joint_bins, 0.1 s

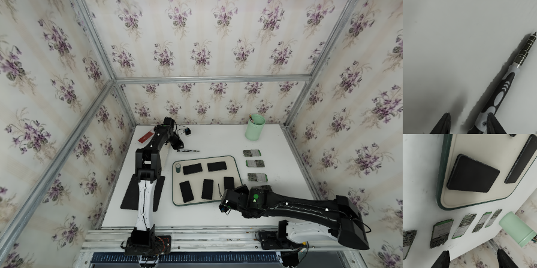R joints 67 73 49 -56 38 -48, 181 -135 128, 63 -11 -77, 73 41 55, 46. L joints -7 143 125 -53 19 52, 546 180 45, 26 -37 -89, -88 -47 -6, 35. Camera -123 60 899, 67 -2 -75, -4 -100 -1

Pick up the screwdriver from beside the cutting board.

132 137 133 129 138 126 127 127 129 132 124 131 138 95
